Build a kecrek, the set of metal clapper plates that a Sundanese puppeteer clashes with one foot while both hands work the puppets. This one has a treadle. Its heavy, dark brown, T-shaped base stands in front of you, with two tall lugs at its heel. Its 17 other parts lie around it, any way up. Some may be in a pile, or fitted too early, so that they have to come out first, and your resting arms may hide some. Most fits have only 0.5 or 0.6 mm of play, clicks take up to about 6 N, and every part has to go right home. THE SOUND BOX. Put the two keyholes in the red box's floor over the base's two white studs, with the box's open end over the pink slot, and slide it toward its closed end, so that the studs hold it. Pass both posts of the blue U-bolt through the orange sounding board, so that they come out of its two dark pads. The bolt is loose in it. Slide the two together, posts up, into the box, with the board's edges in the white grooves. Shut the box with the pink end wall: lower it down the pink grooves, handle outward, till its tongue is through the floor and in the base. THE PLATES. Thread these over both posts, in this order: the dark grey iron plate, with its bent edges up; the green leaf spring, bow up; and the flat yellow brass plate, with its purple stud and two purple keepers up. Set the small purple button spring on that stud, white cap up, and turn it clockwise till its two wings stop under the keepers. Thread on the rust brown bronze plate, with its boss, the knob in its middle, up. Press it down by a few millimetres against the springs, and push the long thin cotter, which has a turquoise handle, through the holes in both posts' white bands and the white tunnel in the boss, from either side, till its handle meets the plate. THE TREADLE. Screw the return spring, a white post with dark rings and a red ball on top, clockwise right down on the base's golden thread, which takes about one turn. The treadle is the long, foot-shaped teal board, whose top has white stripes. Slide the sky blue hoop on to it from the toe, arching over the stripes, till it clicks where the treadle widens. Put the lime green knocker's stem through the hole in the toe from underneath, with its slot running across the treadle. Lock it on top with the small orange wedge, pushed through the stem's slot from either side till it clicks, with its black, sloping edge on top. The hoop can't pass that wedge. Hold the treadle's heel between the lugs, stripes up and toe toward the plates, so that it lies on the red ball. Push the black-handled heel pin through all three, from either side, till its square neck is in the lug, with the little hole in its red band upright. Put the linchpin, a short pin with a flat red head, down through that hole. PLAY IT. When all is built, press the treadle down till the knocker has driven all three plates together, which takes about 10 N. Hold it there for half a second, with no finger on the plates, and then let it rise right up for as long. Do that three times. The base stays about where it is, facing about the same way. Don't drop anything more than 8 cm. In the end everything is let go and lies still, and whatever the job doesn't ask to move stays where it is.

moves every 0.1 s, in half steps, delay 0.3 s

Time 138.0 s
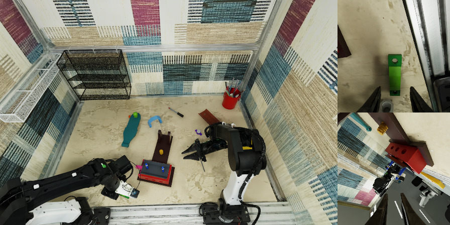C550 R511685337407530477537560429022 L436706305500600495464496407045

hold
hold
L498512499
L498524499
